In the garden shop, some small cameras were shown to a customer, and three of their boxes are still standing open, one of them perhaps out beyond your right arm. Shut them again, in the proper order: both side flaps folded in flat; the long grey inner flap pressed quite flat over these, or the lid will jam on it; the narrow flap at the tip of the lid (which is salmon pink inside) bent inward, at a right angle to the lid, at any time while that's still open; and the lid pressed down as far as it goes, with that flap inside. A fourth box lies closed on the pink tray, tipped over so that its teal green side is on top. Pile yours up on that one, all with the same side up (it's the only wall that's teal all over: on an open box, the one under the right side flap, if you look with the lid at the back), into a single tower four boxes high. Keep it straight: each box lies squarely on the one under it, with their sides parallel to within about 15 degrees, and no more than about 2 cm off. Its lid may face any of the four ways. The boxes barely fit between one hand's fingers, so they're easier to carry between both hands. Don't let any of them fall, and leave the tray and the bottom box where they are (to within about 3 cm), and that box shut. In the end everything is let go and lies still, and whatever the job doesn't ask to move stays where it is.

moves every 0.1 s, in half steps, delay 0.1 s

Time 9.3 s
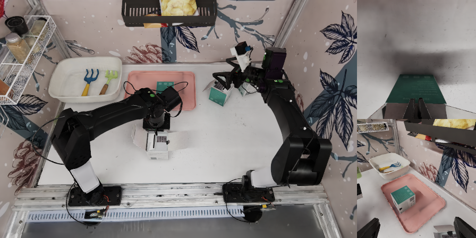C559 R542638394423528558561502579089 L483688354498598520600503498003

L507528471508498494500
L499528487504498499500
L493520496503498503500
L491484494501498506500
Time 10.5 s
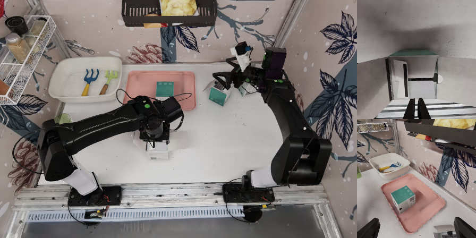C559 R542638394423528558561502579089 L483678340499598521600501496003

L501490513
L503490513
L504492511
L502496509
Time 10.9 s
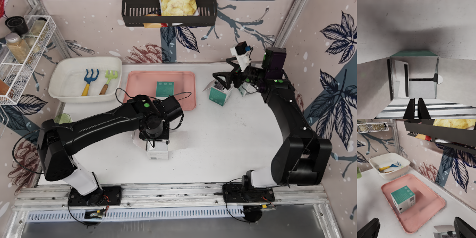C559 R542638394423528558561502579089 L483677341500598522600501497003

L501500504
hold
hold
hold
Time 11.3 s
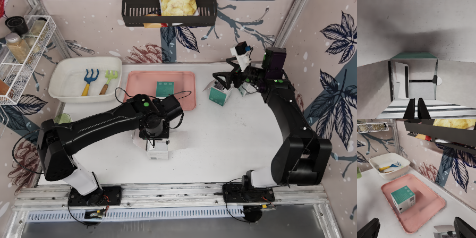C559 R542638394423528558561502579089 L483677342500597523600501498003

L515500487516494500500
L531496474531488499500
L546496453542488498500
L549498442546488497500
L533500457540486497500
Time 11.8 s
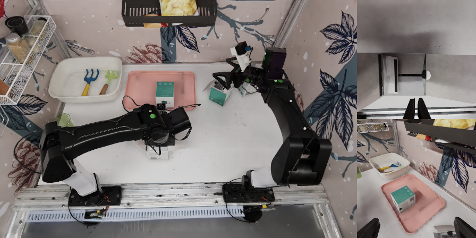C559 R542638394423528558561502579089 L489676336500593536600501498003

L536502463540486497500
L543506467540488497500
L552506461542492498500
L564516466541496493500
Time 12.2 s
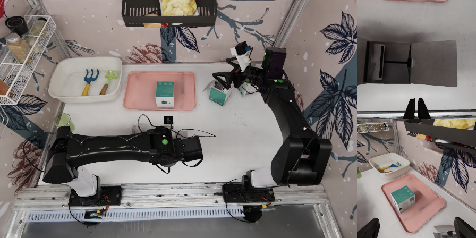C559 R542638394423528558561502579089 L497676327500585553600500500003

L564524480542498487500
L553530494538498488500
L539548509537500492500
L522568520538500497500
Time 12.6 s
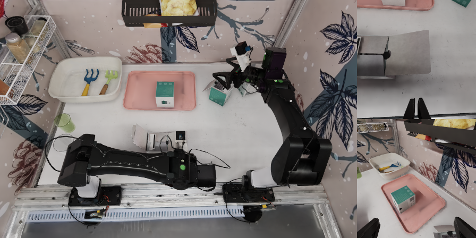C559 R542638394423528558561502579089 L507680322504574567600496499003

L509572521533502500500
L502570525524504504500
L501564529517506506500
L493544537510506511500
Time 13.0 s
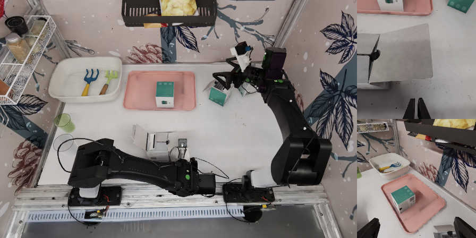C559 R542638394423528558561502579089 L508691325503565576600497498003

L485532546506504516500
L465490543505504515500
L449456533505504514500
L429442522504506509500
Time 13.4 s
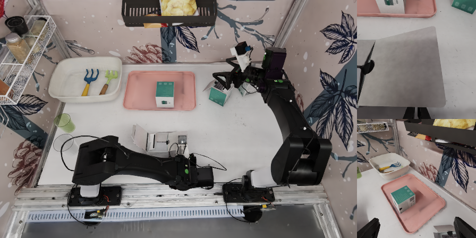C559 R542638394423528558561502579089 L506694332501563577600500499003

L419434520503508505500
L430458516502506509500
L429472520502506509500
L429482522502506509500
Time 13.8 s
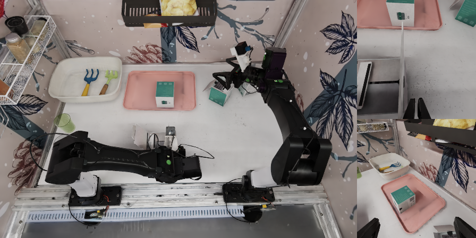C559 R542638394423528558561502579089 L497684335503563578600497498003

L434488519502506509500
L445500516501504504500
L454518510
L453534507499504506500
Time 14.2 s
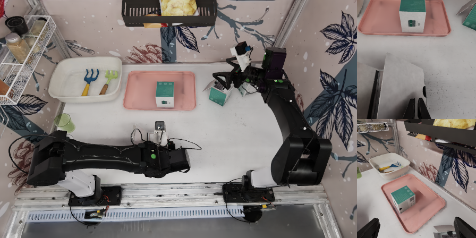C559 R542638394423528558561502579089 L488682339502562579600499499003

L459530507
L477524503
L488524499
L493526496
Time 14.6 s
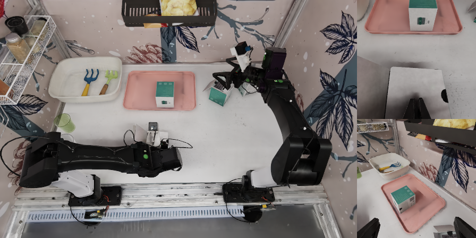C559 R542638394423528558561502579089 L482686340500562579600501499003

L493528496
L493526496498504501500
L493528494
L491528494
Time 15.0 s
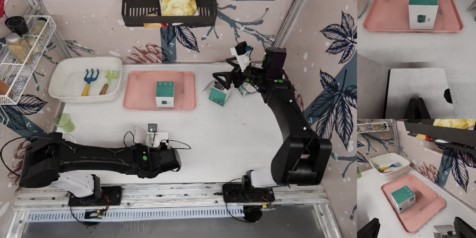C559 R542638394423528558561502579089 L481688341501561579600500499003

L491524494497502503500
L493520494497502505500
L493518494497502505500
L493516494497504505500
